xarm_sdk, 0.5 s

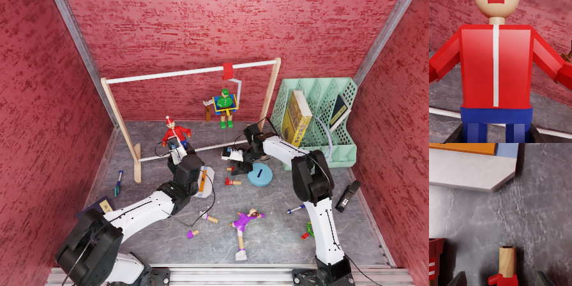R 441 -29 31, 1 56 -83, 100 0 1, 56. L 386 177 239, 96 21 -17, 25 -93 27, 50. Camera -119 73 890, 63 -1 -77, 0 -100 2
right.set_servo_cartesian([440.9, -29.3, 30.5, 179.1, -34.2, 90.6])
right.set_gripper_position(521)
left.set_servo_cartesian([385.5, 177.4, 238.7, 122.3, -71.1, 71.2])
left.set_gripper_position(466)

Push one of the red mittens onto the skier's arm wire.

right.set_servo_cartesian([443.2, -32.1, 17.4, 180.1, -32.9, 88.8])
right.set_gripper_position(531)
left.set_servo_cartesian([385.5, 177.3, 238.9, 122.2, -71.1, 71.3])
left.set_gripper_position(78)
